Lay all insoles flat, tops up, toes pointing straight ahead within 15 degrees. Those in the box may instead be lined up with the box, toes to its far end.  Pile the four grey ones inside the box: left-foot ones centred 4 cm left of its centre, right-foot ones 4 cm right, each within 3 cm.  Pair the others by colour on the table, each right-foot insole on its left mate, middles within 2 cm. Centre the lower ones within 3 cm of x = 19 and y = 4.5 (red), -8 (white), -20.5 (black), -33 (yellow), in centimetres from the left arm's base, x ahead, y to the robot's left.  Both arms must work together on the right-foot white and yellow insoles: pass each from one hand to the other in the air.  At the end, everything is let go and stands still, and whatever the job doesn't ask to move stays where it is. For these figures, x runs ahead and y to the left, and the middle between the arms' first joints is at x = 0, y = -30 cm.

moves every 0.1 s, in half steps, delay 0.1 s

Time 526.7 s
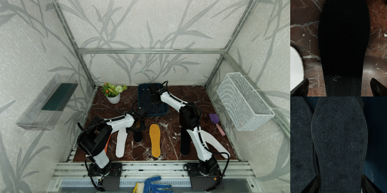C550 R522705404506589546600496494061 L478710344497598521599500516090

hold
R498496504
R498494504
R498492504
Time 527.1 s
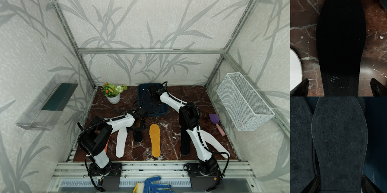C550 R522706404507589546600495495061 L479710345497598521599500516090

R498492504
R498494504
R499494502
R499494502
R499494502
R499494502
R499494502
R499496502
hold
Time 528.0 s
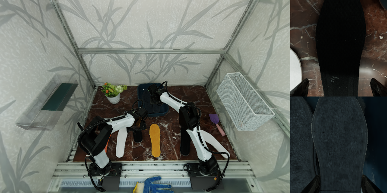C550 R522706405507588546600495495061 L479710345497598521599500516090

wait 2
R499516502500502504490
R500532504500502509490
R500542504499502511490
R503548499497502510490
